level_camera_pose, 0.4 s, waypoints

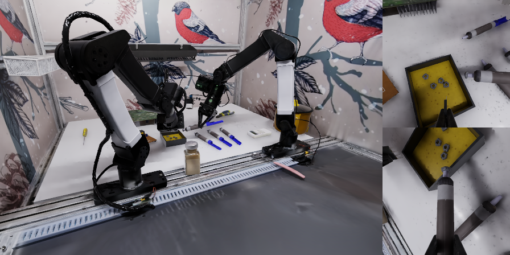R 44 314 830, -43 85 -30, 30 45 84, 18. L -74 309 777, 5 64 77, 100 -9 1, 3. Camera 390, 0 37 93, 100 0 0
R511579457457585470530545584018 L481577444505564577600491501003

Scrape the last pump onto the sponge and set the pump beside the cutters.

R507577454452583471535548581000 L482578445505564577600491500000
